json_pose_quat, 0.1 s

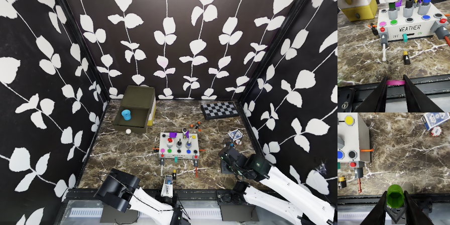R 129 -239 152, 39 -1 -92, -4 -100 -1, 33. L 40 70 83, 78 -1 -62, -10 -99 -10, 33. Camera -118 68 886, 63 -1 -77, 0 -100 1
{"right": {"position": [0.129, -0.239, 0.152], "rotation": [0.002, -0.980, 0.021, -0.199], "gripper": 0.033}, "left": {"position": [0.040, 0.070, 0.083], "rotation": [0.023, -0.899, 0.064, -0.433], "gripper": 0.033}}

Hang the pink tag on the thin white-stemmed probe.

{"right": {"rotation": [0.002, -0.980, 0.020, -0.199], "gripper": 0.023}, "left": {"position": [0.055, 0.100, 0.074], "rotation": [0.010, -0.905, 0.049, -0.423], "gripper": 0.023}}
